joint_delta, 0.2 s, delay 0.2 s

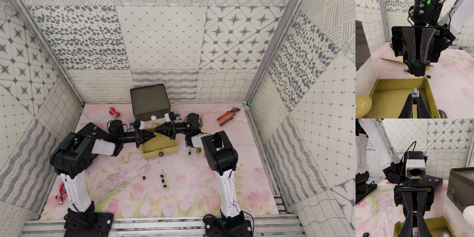R joints 23 130 75 66 -77 12, 386 38 185, -17 98 5, 98 17 -4, 8. L joints -13 114 49 52 64 10, 382 61 138, 21 -97 -9, -97 -22 6, 8. Camera -91 -79 908, 61 2 -79, 4 -100 1

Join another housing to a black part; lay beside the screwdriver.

R500504504519495503492 L496498506518507500492
